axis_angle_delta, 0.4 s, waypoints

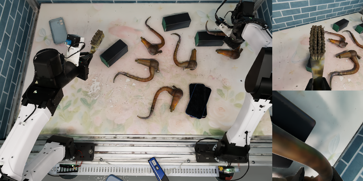R 501 -422 51, 33 -35 -87, 56 -67 49, 39. L 325 207 217, 79 -41 -46, -44 -90 5, 15. Camera -30 22 843, 34 2 -94, 1 -100 -1

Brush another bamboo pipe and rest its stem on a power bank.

right position: -0.8 3.2 6.0; rotation: 0.25 0.05 0.97 2.5; gripper: 4.0
left position: 0.0 0.0 0.0; rotation: 0.83 -0.42 -0.36 0.1; gripper: 0.0
